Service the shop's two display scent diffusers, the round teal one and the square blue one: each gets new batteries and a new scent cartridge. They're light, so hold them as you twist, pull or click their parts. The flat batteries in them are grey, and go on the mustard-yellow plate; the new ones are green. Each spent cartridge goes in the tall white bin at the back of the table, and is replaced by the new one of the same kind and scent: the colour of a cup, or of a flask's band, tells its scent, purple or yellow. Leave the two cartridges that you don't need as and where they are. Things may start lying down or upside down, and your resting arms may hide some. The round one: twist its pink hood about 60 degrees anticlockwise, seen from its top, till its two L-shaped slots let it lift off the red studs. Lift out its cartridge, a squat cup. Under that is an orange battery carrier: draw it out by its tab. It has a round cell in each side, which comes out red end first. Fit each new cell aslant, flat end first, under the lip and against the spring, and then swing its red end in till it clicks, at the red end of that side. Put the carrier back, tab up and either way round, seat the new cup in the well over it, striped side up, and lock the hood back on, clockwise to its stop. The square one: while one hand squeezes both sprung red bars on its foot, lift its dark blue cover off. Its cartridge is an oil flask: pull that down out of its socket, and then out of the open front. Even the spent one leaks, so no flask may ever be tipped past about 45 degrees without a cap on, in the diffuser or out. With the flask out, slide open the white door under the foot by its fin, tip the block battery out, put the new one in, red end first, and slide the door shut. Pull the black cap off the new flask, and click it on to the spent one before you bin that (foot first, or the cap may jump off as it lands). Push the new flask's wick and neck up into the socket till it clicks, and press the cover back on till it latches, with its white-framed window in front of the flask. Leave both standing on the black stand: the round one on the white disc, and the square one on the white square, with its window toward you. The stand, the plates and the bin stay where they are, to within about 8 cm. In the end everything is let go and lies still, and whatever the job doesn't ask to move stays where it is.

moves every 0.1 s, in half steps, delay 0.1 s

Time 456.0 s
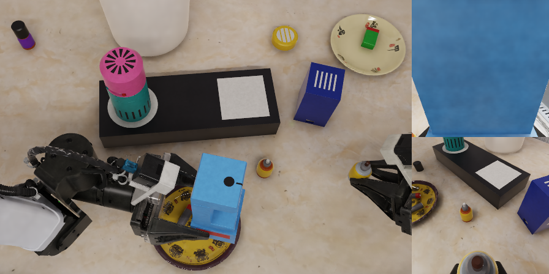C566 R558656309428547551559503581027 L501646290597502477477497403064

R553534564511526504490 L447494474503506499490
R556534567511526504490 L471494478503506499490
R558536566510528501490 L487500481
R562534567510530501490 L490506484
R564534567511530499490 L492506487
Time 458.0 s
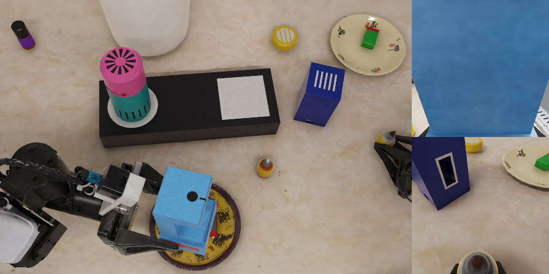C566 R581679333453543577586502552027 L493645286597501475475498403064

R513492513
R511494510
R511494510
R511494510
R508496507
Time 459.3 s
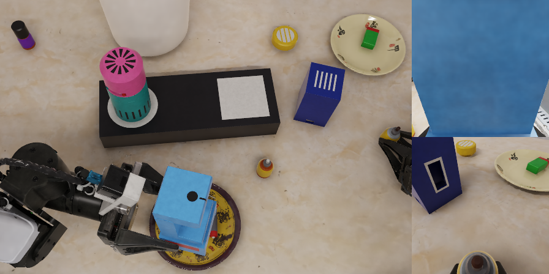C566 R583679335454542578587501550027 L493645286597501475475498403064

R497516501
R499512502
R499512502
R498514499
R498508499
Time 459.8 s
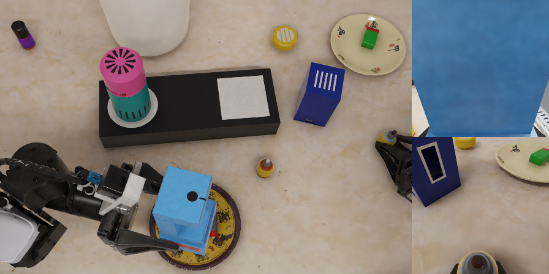C566 R583682335454542578587502550027 L493645286597501475475498403064

hold
R497504497
R497504497
R497504497
R497504497
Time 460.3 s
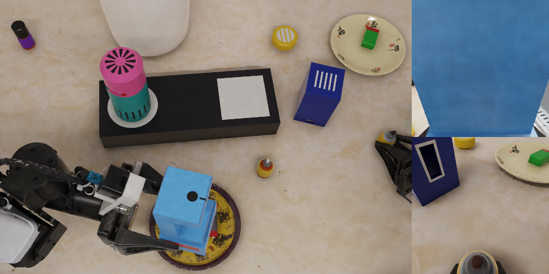C566 R583683335454541579587501550027 L493645286597501475475498403064

R495504496
R495504496
R496504494
R497504495
R497504495
R497504497
R497504497
R497504497
R497504497497500501523
R497504497497500501522
R499504497497500501520
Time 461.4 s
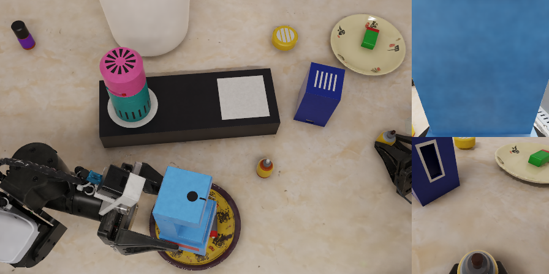C566 R583683335454541579587501550038 L493645286597501475475498403064

hold
R503496503
R503496503
R512488489
R519482475
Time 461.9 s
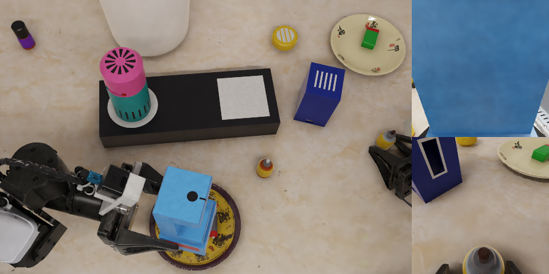C566 R582684334454542578586502550049 L493645286597501475475498403064

R523478468
R513478473
R500480475504494501500
R495482475504492501500
R499480477504494501500
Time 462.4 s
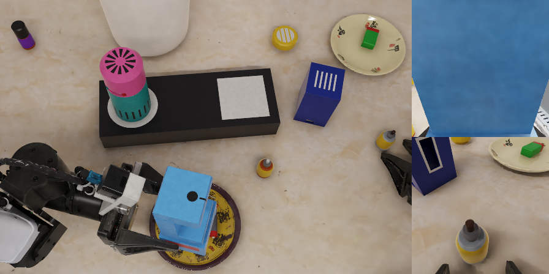C566 R587682330456544579588502548049 L493645286597501475475498403064

R501480477506494500500
R501480479506494502500
R500480481506494502500
R499478483506494500500
R499478489506494500500
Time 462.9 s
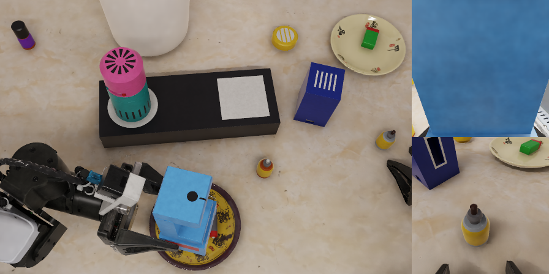C566 R589681326456544578588503548049 L493645286597501475475498403064

R498480493508494501500
R498482499508494501500
R499482502509496499500
R501482504509496499500
R501482504509496499500
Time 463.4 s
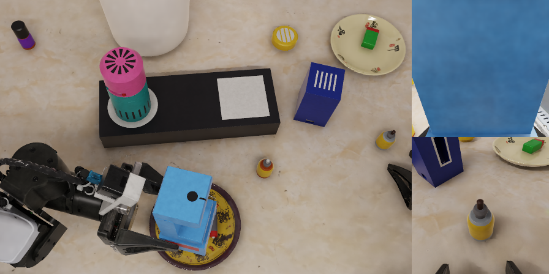C566 R588681324455544578587503549049 L493645286597501475475498403064

R503484505506498500500
R503486505
R503492503
hold
hold
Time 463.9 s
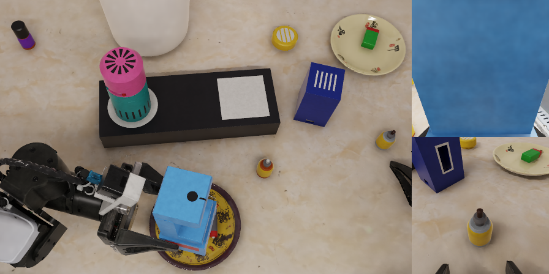C566 R588678325454542579587501550049 L493645286597501475475498403064

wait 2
L513496511484494503490
L526490523471486505490
L535486535458480507490
L543482543452476505490
L545478549450474505490
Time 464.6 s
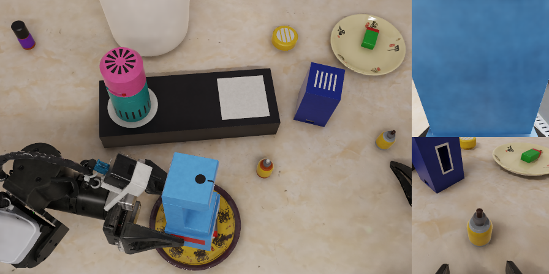C566 R588678325454542579587501550049 L495645289598501480480484403064

L545476549449474502490
L545476549448474500490
L543474548446472497490
R492474491496506513491 L541474547449474496490
R483446482492510525491 L537474546449474494490
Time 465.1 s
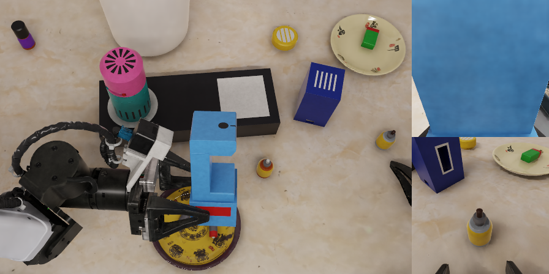C566 R588678325454542579587502550047 L502642295600500494495454412064

R481442481493510527494 L529476539462480494490
R471438472488512536490 L530474537465480491490
R462446462480514548490 L530472535464480488490
R461458464481512544495 L529472528472484489490
R461452464482514547490 L530470531470484488490
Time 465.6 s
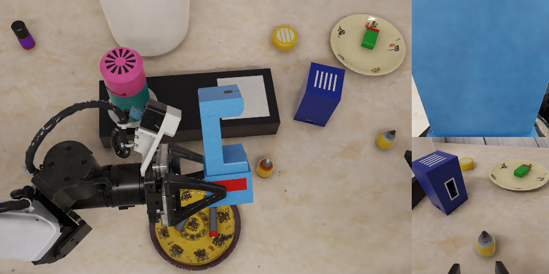C566 R587664323456537582589513543030 L506640301600498507504431427064

R457450463479514552490 L529470533466482487490
R464460467481512546495 L528472530473484487490
R458454467481512546492 L529468528471484484490
R454454466479514552492 L528466530468484483490
R459460472481512544495 L525468527474486483490
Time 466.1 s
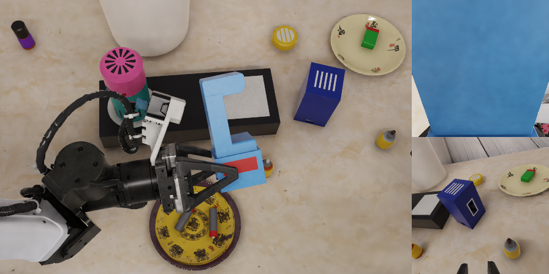C566 R582653318455533583588535534015 L509638305598497517507417445064

R451460471482512547500 L525468527472486482490
R442466471479514552500 L525468527469484479490
R446476474479512546500 L525468525475486481490
R442472477479514544500 L525468525473486479490
R444476479476518547500 L523466525471486478490
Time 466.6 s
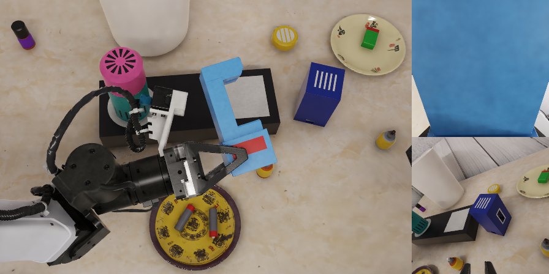C566 R573640313455526585580553527013 L512635308596494527504407464064

R449484481475518544500 L522468522475486479490
R449486483475522544500 L523464520476486477490
R452490486472526546500 L522464522474486477490
R451486488478526541500 L522462522477488475490
R458484493479532539494 L520464521475488475490
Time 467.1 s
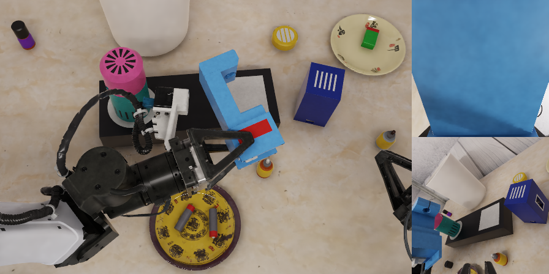C566 R557633307449523583566572521013 L514633311593492536498401483064

R465482499479540539494 L519464519475488475490
R466472501482544536500 L520464517475488475490
R475456506488552536496 L520464517475488473490
R484442516494562538500 L520462517476488471490
R484440522496564539500 L518462516478488472490
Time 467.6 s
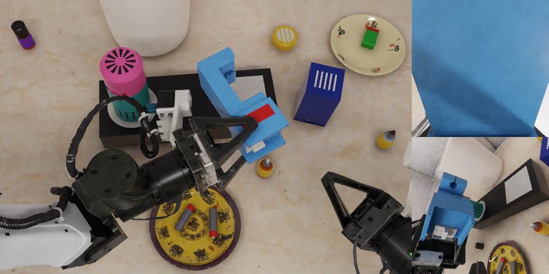C566 R539633300442527577553584510000 L516631313590490543489401500064

R496440526503558537500 L515466513485492476490
R505434529506556538500 L514470509493494483490
R514432528508552539500 L513474506500496487490
R501436517507540536500 L513474504503498491490
R491446510506528532500 L515474501505500491490
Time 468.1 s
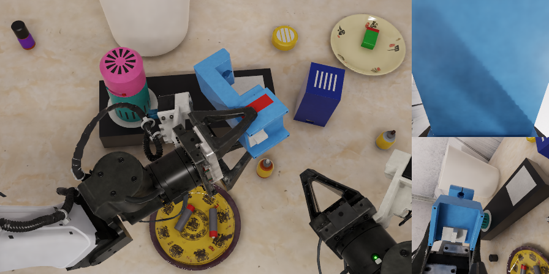C566 R531629300455527585544590494000 L516629315586489550480403512064

R497454509506526527500 L515474501507500492490
R498458508505522525500 L513476500507500492490
R496458505505518523500 L507482498506500494490
R494460504506516521500 L501486498506500496490
R493464502504514520500 L498486499506500496490
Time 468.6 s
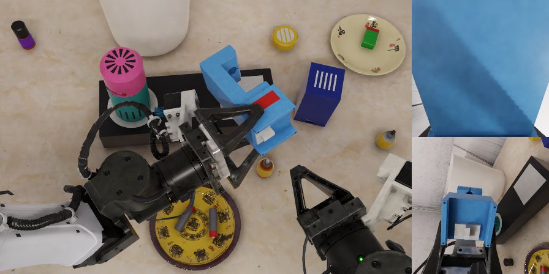C566 R528626300460524588535593490000 L519628316586486550478403511064

R493466502505514518500 L498490499
R499468504505512516500 L498494499
R503472505506512515500
R507472504506510513500
R507474504507510511500 L500504500
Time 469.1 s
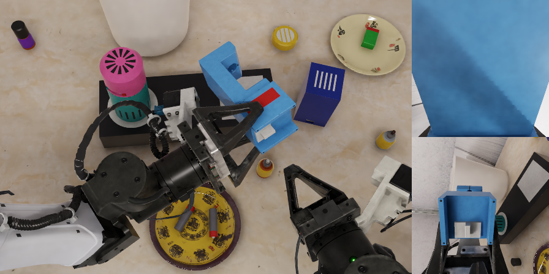C566 R526625299461523589530595489000 L518626315585483550476403509064

R505476504506508508500 L500504500
R505476504506508508500
R503480503504506508500
R503486503503504505500
R502494501
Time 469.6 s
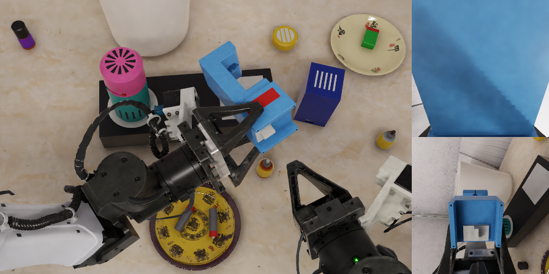C566 R527622300463520591527596490000 L518626315585483550476403509064

hold
hold
hold
hold
R482508509
R465514516499498502500
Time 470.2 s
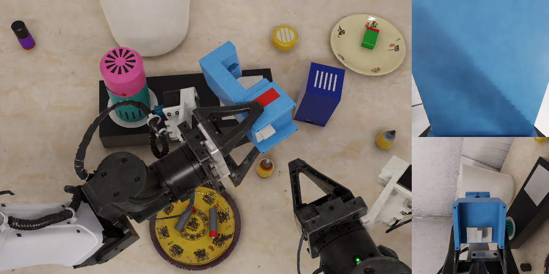C566 R527621300464519591526596490000 L518626315585483550476403509064

R455518523
R455518523
R464512520501496504500
R473510518503496505500
R481508519
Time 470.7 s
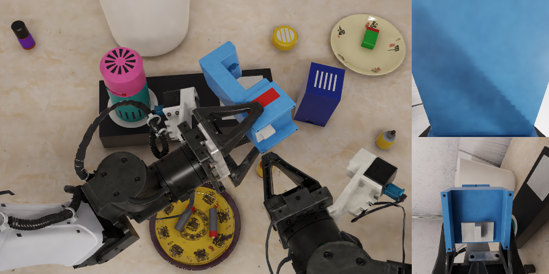C566 R519624304464520591525596489000 L518626315585483550476403509064

R486510518
R492512512
R492516510
R492516512499496496500
R493518515
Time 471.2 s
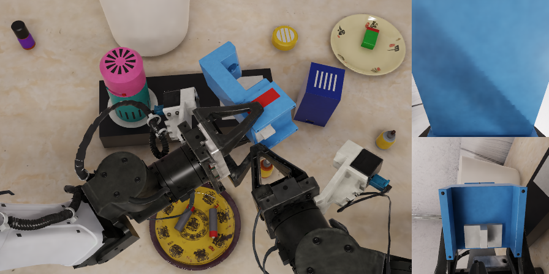C566 R516624307464518591523597490000 L518626315585483550476403509064

R493518515499496496500
R495512509
R499510504
R499510502
R501512503
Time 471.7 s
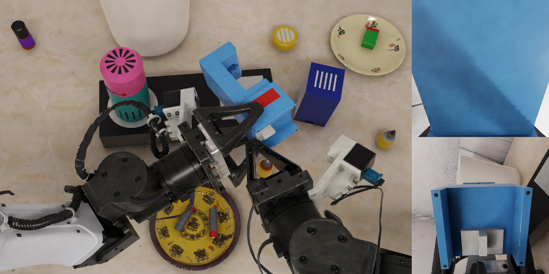C566 R515625308463519591523597489000 L518626315585484550476403509064

R502512501
R502512501
R503512499
R504510499
R503504499
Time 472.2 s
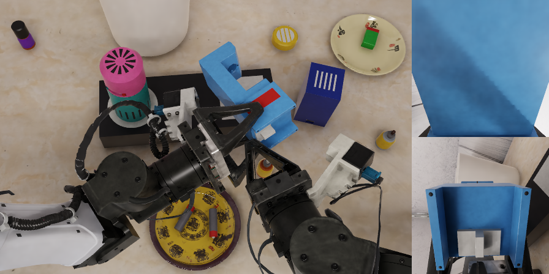C566 R515626308462519591525596490000 L518626315585484550476403509064

hold
hold
hold
R508498507
R519496513
R516498509
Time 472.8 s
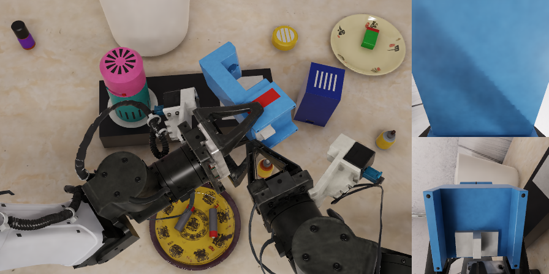C566 R516626309463519591525596490000 L518626315585484550476403509064

R515502507
R514504509
R517506512
R519504513
R518506510
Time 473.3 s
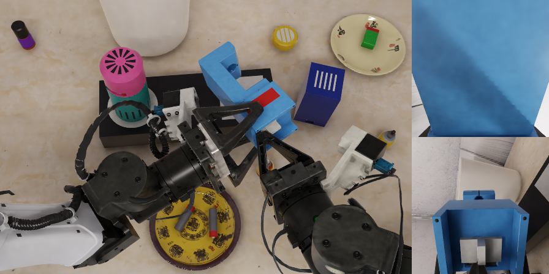C566 R518625311461518590523597490000 L518626316585484550476403509064

R520506511
R518506510
R513506506499502496500
R508508502497502495500
R506508502497502495500
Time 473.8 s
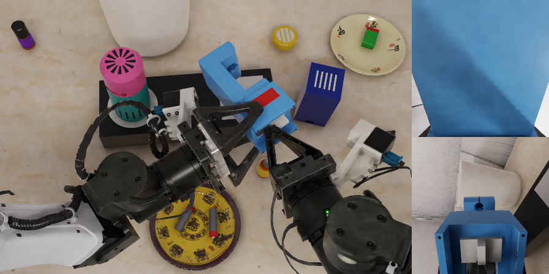C566 R521624313461518590523597491000 L518626316585484550476403509064

R506508502497502495500
R506506502
R504506501
R504504501
hold
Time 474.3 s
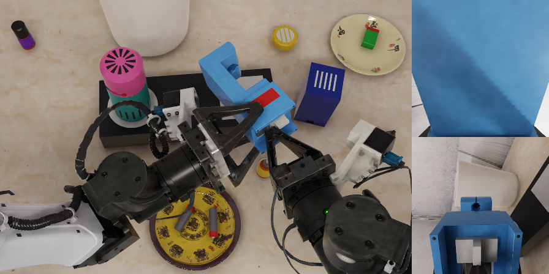C566 R521626313461520590525596490000 L518626316585484550477403509064

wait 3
R501496503
R501496503
R501496503
hold
R501496503
R502496501
R502494492
R503494484
R513492473
R525488468
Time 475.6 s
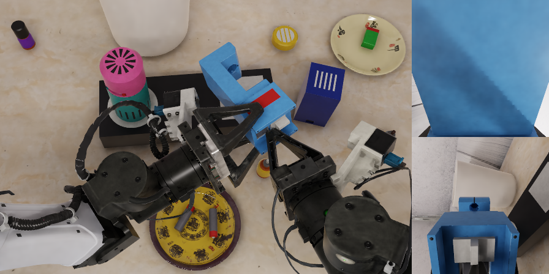C566 R522626312462520590526596489000 L518626315585484550477403509064

R524488466
R519496468
R511504472
R506508477496496499500
R503504478496494499500
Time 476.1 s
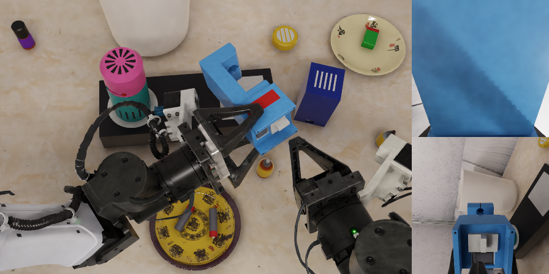C566 R528622307465517592524597491000 L518627315586484549477403509064

R503504478497494501500
R503500478497494501500
R501498477497494503500
R497502482497494503500
R494500487497494503500
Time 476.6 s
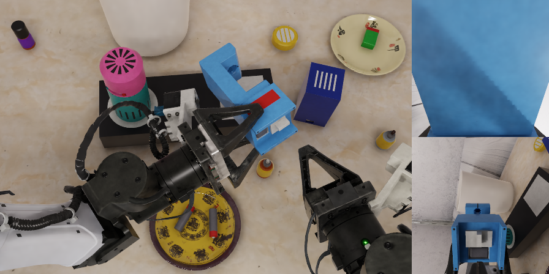C566 R531622305466518592526596490000 L518627315586484549477403509064

R490498491498494506500
R489498490498492506500
R489496490498492506500
R489496490498492506500
R488498492499492504500
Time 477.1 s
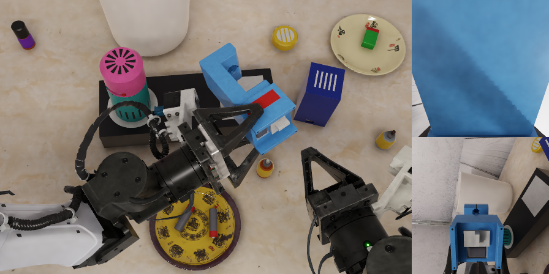C566 R531622304466519592526596490000 L518627315586484549477403509064

R489498494499494504500
R493498496
R495498496
R496498499
hold
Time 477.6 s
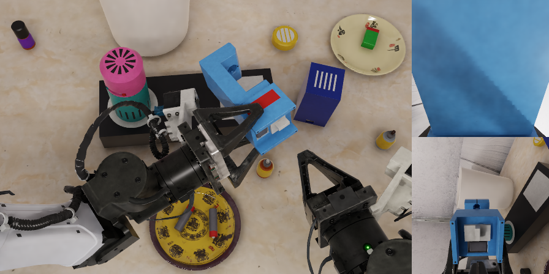C566 R530622303464519591524596490000 L518626315585484549477403509064

hold
hold
hold
R498496520501504485514 L483524494492494512490
R496494539501508471507 L466548487486490523490
R493494540500506468505 L462554488484488524490
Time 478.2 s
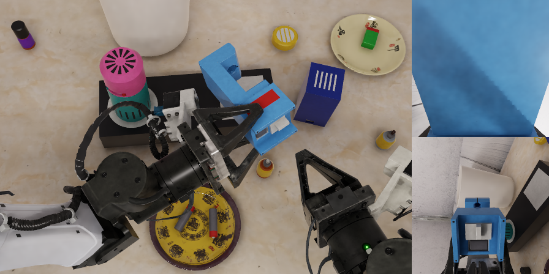C566 R529622304464520591526596490006 L517627315585485550478403510064

R495500549500506462500 L457568484481486532490
R497504554499506458505 L455582483477484537490
R499504548499506464505 L461580483480486535490
R499508554496504461508 L455588483477484539490
R503510562495502458505 L451596484476482542490
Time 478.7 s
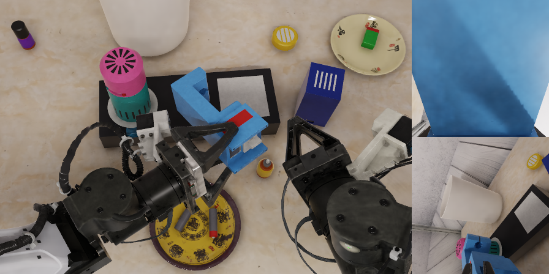C566 R528622314475528593546588486011 L510635312582502557490402518064

R505508554495504463500 L454588485479486537490
R508512559494502462506 L449592483477484539490
R510524566491500457506 L444598484476482542490
R515518564492502461500 L449590481477484539490
R518522567491502463506 L449592483477484537490
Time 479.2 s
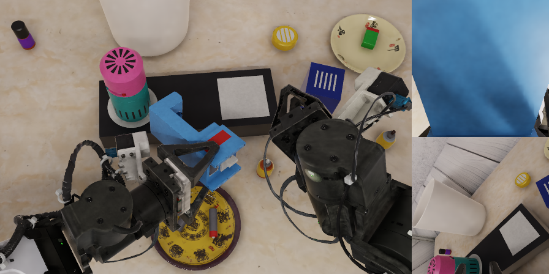C566 R529625327487537592564574479021 L502646309575522562505404528064

R518526567489500463506 L450598486478484535490
R525530571487500464500 L449600483478486535490
R529534573487500464506 L458592486482488528490
R531536571484498465506 L470582490487490519490
R535540573484498465500 L477578494491492514490
